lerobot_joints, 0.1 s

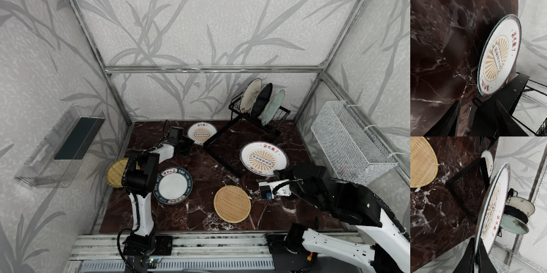R joints 53 47 73 -70 26 -67, 175 -193 318, 74 26 -62, 59 20 78, 5. L joints -13 117 73 -1 16 -77, 498 141 59, 59 -43 -68, 59 -35 73, 45. Camera -120 65 883, 64 0 -77, -1 -100 0
{"right_j1.pos": 53.2, "right_j2.pos": 47.0, "right_j3.pos": 73.5, "right_j4.pos": -70.5, "right_j5.pos": 25.7, "right_j6.pos": -66.6, "right_grip.pos": 5, "left_j1.pos": -13.0, "left_j2.pos": 116.6, "left_j3.pos": 72.9, "left_j4.pos": -1.5, "left_j5.pos": 16.2, "left_j6.pos": -77.4, "left_grip.pos": 48}

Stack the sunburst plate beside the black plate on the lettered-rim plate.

{"right_j1.pos": 53.2, "right_j2.pos": 47.0, "right_j3.pos": 73.5, "right_j4.pos": -70.5, "right_j5.pos": 25.7, "right_j6.pos": -66.6, "right_grip.pos": 0, "left_j1.pos": -13.4, "left_j2.pos": 117.8, "left_j3.pos": 74.3, "left_j4.pos": 4.3, "left_j5.pos": 13.1, "left_j6.pos": -79.3, "left_grip.pos": 48}
